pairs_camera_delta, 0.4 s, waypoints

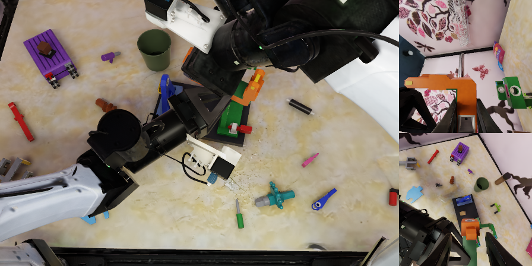R 1 -109 482, -43 -5 90, 46 -87 17, 52. L 43 -63 541, 84 -54 11, 0 20 98, 27. Camera 712, -1 -41 -91

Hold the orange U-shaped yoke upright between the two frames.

R: position x=-6 y=-5 z=+14 rotation rx=+0.3 ry=-0.5 rz=+0.2 grip=+1 | L: position x=+0 y=+0 z=+0 grip=-27
